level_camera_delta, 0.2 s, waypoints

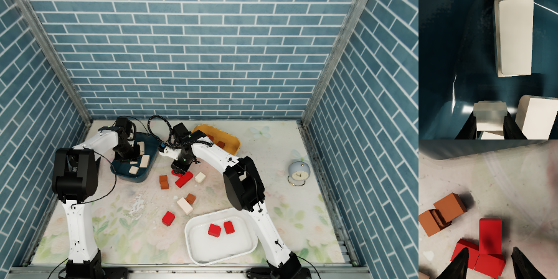R -125 842 546, -36 92 13, 37 1 93, 50. L -340 871 603, 2 98 22, 99 -4 10, 30. Camera 901, 0 77 64, 100 -1 0

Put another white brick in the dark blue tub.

R500499501500501500501 L499498505502499499486
